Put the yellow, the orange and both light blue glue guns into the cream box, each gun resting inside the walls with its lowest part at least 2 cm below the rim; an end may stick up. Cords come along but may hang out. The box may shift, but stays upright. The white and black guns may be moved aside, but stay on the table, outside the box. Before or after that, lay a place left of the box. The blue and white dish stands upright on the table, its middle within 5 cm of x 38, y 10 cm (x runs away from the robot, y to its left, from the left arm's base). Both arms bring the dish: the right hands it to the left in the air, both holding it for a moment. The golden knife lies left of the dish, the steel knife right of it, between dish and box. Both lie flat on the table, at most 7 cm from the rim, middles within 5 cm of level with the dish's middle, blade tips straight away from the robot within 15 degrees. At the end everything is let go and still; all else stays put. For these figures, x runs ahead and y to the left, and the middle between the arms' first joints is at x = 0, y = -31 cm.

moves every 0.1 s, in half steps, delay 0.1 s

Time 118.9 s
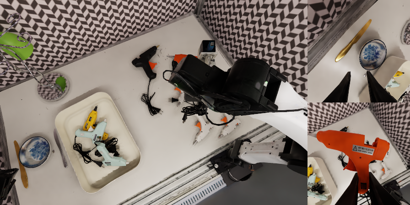C572 R533617301500585553600499501023 L377663233495593536530467590035

R418510459489492513490
R413512459488490510490
R415516455488490510490
R416514454488488510490
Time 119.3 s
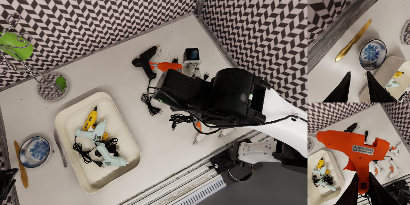C572 R521617295491586551600506508023 L377663233495593536530467590035

R413512450489488513490
R436510463490492511490
R433512464492492512490
R425512462492492512490
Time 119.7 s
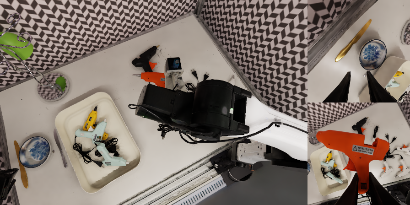C572 R511617288484587547598511515023 L377663233495593536530467590035

R407510454491488513490
R420512462492490512490
R423514462492490512490
R422512459491490513490
